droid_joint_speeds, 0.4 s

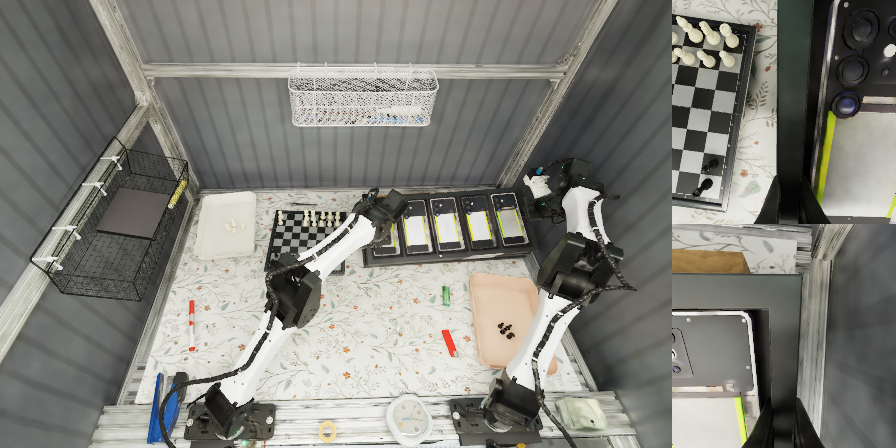R joints -28 137 130 -56 -13 -29, 524 -537 128, 50 0 -87, 6 -100 4, 15. L joints -43 143 137 -63 -20 -44, 450 -41 106, 48 2 -88, 7 -100 1, 15. Camera -120 68 883, 63 -2 -78, -2 -100 0

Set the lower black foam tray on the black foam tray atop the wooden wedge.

[0.00, 0.00, -0.03, -0.03, 0.03, -0.01, 1.00, 0.00, 0.01, -0.02, -0.02, 0.05, 0.01, 1.00]
